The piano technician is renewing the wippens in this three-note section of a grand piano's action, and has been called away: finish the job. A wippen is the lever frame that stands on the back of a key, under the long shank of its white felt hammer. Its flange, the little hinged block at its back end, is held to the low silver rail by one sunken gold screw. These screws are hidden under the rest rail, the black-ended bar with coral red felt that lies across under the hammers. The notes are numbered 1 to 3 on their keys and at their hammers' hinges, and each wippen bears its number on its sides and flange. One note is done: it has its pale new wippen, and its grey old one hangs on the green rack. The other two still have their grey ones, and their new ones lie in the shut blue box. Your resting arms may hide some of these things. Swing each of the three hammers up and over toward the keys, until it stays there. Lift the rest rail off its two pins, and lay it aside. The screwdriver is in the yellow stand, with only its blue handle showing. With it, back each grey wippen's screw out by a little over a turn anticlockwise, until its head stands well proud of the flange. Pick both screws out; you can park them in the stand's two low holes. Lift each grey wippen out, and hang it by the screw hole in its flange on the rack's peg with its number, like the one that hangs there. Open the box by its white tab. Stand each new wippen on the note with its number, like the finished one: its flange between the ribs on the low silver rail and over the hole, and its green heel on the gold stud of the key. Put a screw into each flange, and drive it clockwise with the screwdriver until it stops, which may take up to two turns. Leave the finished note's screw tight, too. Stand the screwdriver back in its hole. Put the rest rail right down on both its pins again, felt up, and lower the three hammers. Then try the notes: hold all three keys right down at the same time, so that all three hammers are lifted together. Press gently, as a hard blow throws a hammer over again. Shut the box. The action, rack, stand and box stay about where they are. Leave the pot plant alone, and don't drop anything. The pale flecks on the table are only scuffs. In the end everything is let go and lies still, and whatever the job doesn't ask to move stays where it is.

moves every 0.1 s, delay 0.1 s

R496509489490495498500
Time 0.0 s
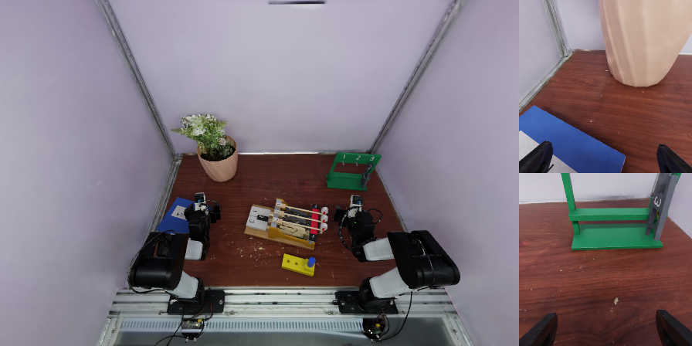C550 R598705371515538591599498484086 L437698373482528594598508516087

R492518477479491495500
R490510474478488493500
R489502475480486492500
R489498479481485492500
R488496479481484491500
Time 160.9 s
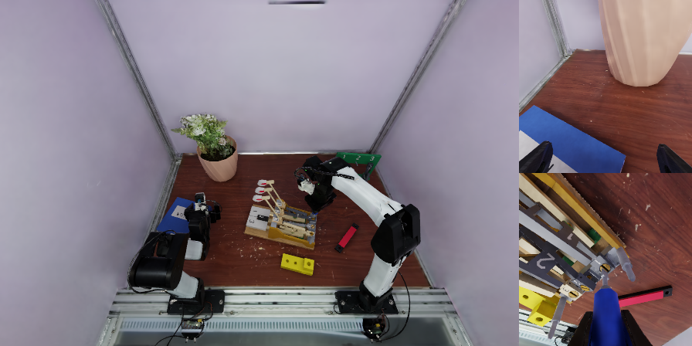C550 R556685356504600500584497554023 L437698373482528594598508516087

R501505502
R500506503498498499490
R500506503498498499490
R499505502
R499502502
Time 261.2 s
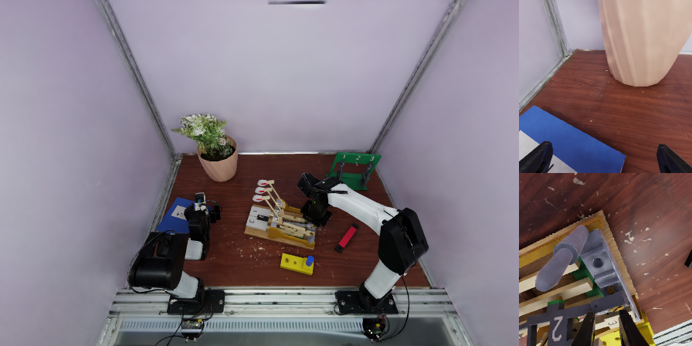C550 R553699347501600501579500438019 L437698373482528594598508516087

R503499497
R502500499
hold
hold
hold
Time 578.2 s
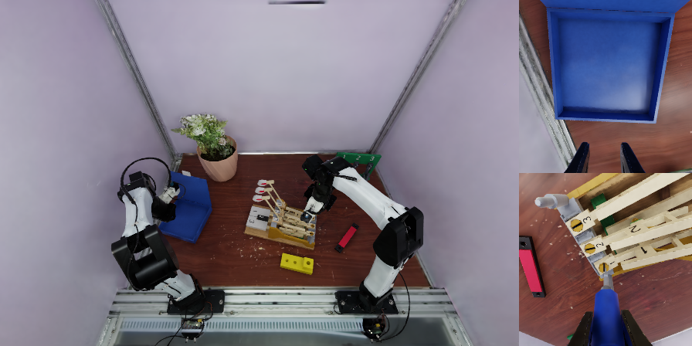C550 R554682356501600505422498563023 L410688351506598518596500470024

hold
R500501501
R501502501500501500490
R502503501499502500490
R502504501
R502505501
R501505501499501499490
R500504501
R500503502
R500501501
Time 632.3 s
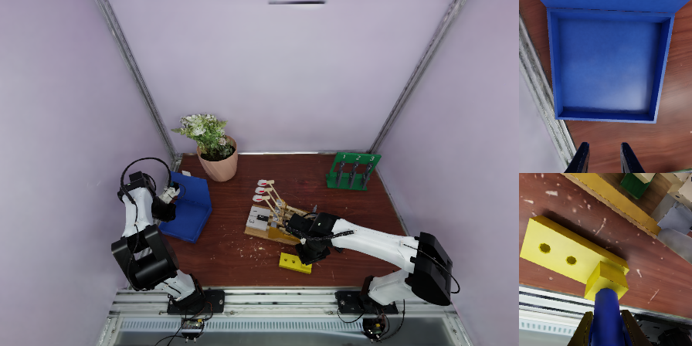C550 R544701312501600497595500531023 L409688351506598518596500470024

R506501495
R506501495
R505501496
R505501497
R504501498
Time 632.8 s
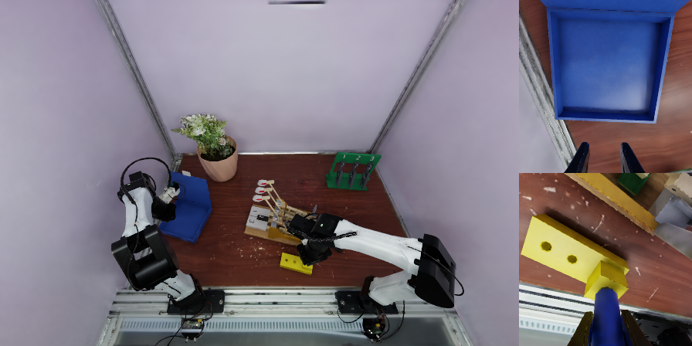C550 R545700311501600497595500531023 L409688351506598518596500470024

R504501498
R504501498
R504501498
R504502498
R504501498
R503501498
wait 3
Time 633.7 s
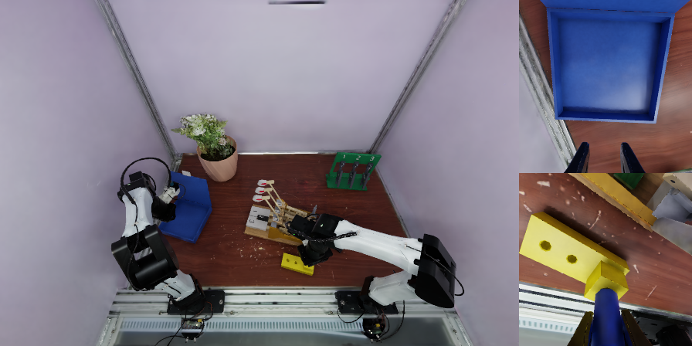C550 R546701311502600496595499531023 L409688351506598518596500470024

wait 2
R499501502
R499502502
R499502502501501500518
R499502502501501500518
R498501502501501501514
R496500504
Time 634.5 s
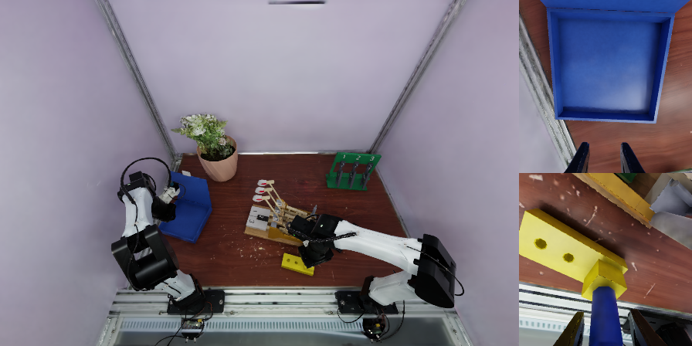C550 R547701310504600495595498530039 L409688351506598518596500470024

R495500505
R495500504
R501483502500501499500
R508465498498501497500
R523457513500513499500
R537459527502525501500
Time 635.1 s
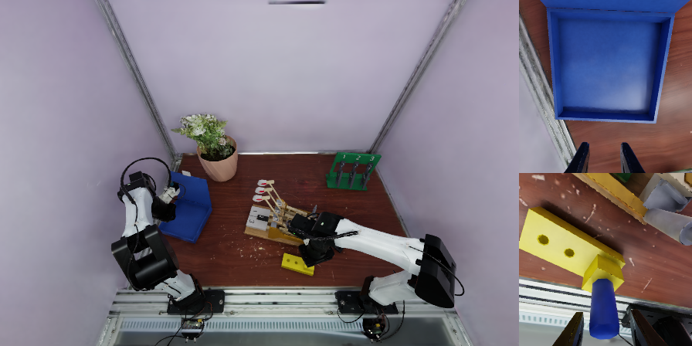C550 R547696311504600495596498529040 L409688351506598518596500470024

R554478539503536502500
R559492544504540502500
R560509548504540501506
R561522549504539501506
R558533548505536501508
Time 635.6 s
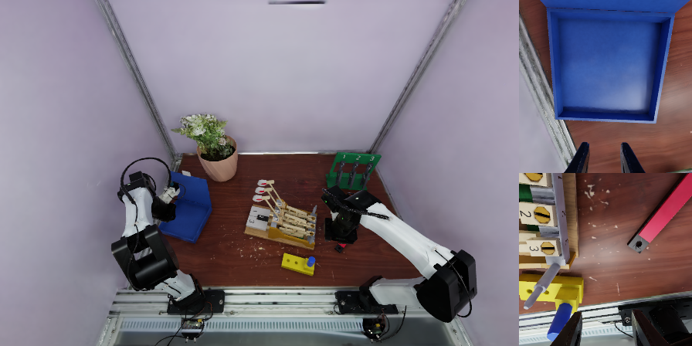C550 R570690327499600499597501476043 L409688351506598518596500470024

R554539548506534501505
R548544536502530500500
R544546527498528500500
R527531518499517500500
R512517513501508500500
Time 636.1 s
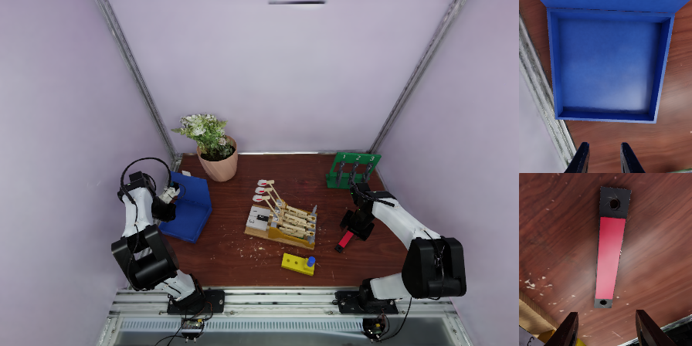C550 R592706338499600497575499434049 L409688351506598518596500470024

R501505510503502500500
R499502507
R499502504
R499502503
R499502502
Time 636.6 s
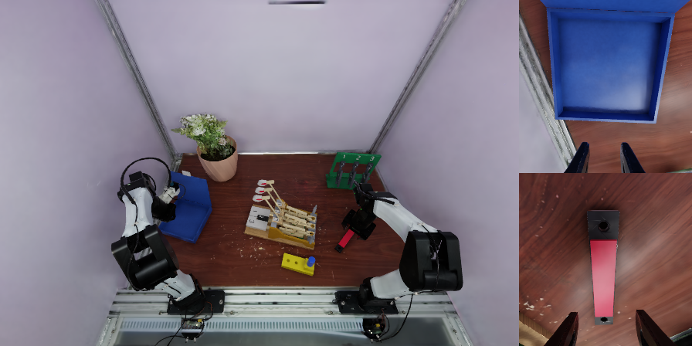C550 R595708341499600499572500430049 L409688351506598518596500470024

R499502501
R499502500
hold
hold
hold
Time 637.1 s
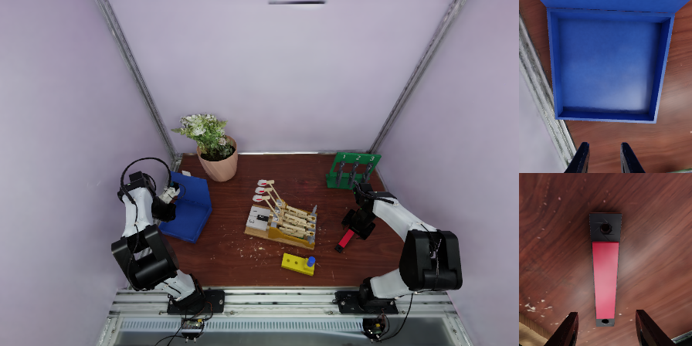C550 R594709341499600499572500431049 L409688351506598518596500470024

hold
R499509506502500500500
R499517512505501500500
R500529505502501500500
R500535498499501500500
R500524498
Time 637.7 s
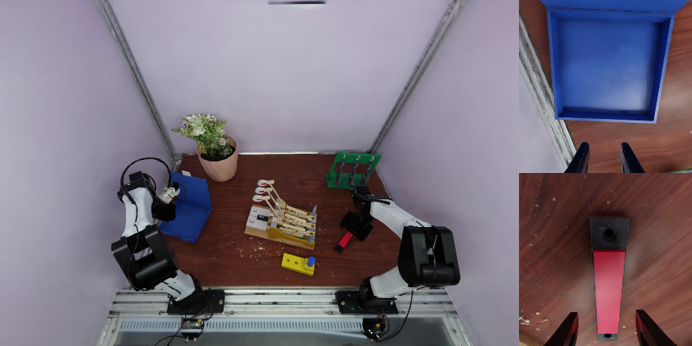C550 R594715341499600499572500430049 L409688351506598518596500470024

R500512502
R500501507503500500500
R500498506
R500498503
R500498503
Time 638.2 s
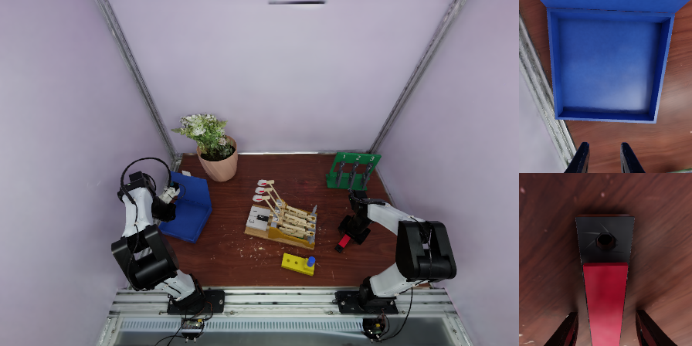C550 R594720341499600498571499430049 L409688351506598518596500470024

R500498502
R500499502
R500499502
R500498502
R500499502
R500499502
R500499502
R500499502
R500499502
R500499501
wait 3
R500500500500500500492
R500500500500500500492
R500500500500500500484
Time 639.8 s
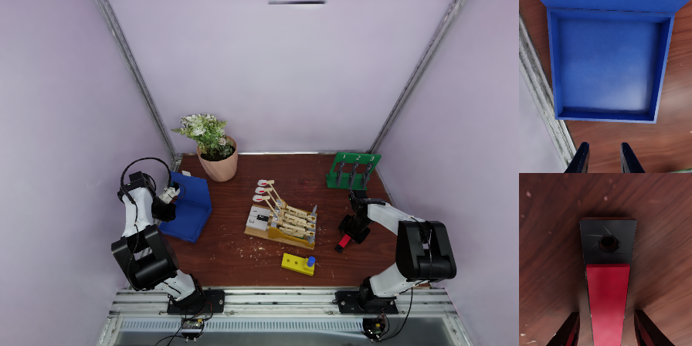C550 R594720341499600498571499430044 L409688351506598518596500470024

R500500500500500500484
R500499500500500500484
R500500500500500500484
R500500500500500500484
R500500500500500500492
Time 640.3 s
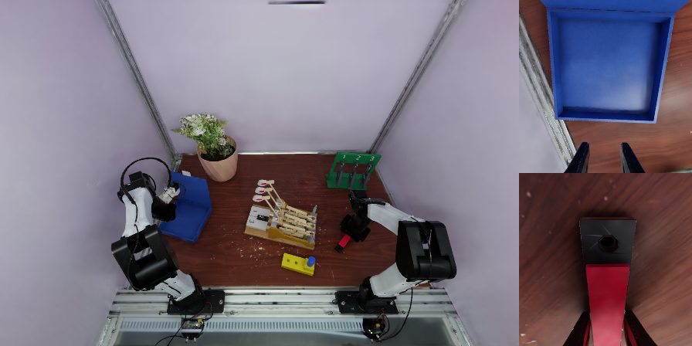C550 R594720341499600498571499430028 L409688351506598518596500470024

R500500500500500500492
R498484491496499500492
R495469482492498500490
R483450484492493500490
R473439486494489499490
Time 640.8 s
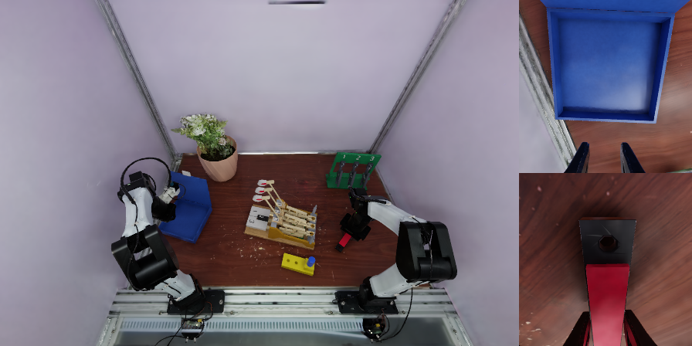C550 R593715341499600496573498432028 L409688351506598518596500470024

R463438490495485499490
R459442491495484499490
R454450493495483499490
R450456497495482498490
R445473501496480498490
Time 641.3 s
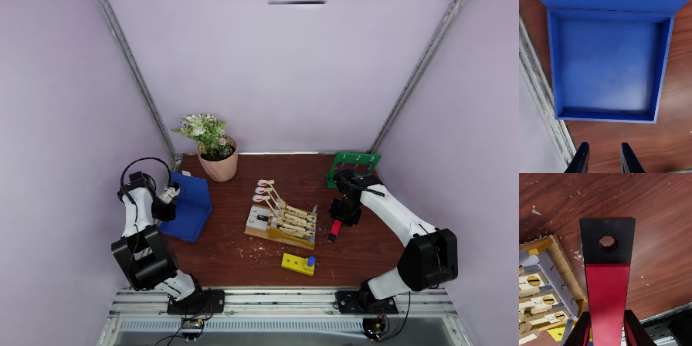C550 R574689345499600501588502452028 L409688351506598518596500470024

R443485505497479499490
R459503502497485498490
R474514500497489498490
R491515498497495498490
R498511499498498498490
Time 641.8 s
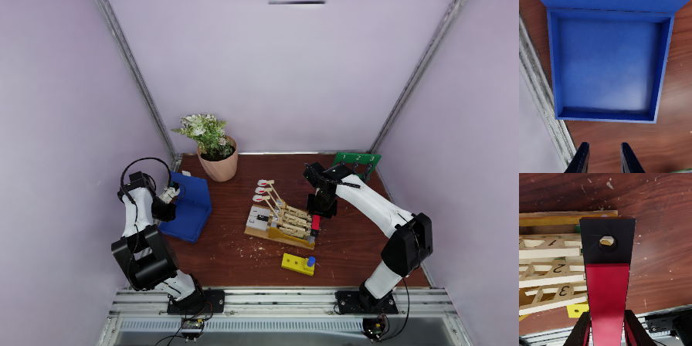C550 R554685347499600500596501474028 L409688351506598518596500470024

R501509499
R502508498498499498490
R502508498498499498490
R502508498498499498490
R502507498
R502505499
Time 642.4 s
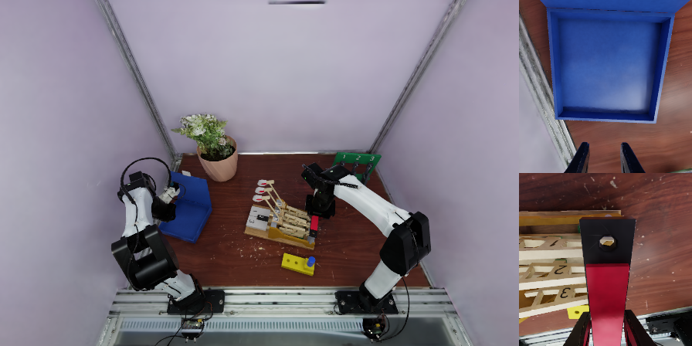C550 R554686347499600499597501475028 L409688351506598518596500470024

R502502500
hold
hold
hold
R501501500
